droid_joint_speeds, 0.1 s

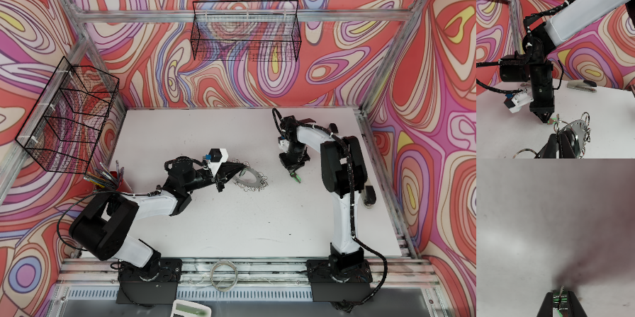R joints 16 125 92 -58 1 -4, 382 -193 24, -3 -2 -100, 34 -94 0, 11. L joints -32 84 28 56 39 0, 271 12 220, 34 -94 -1, -94 -34 1, 2. Camera -184 -1 937, 56 2 -83, 1 -100 -2

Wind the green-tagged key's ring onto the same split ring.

[0.00, -0.13, 0.30, -0.44, -0.04, -0.03, 0.87, 0.00, 0.00, 0.00, 0.00, 0.00, 0.00, 1.00]
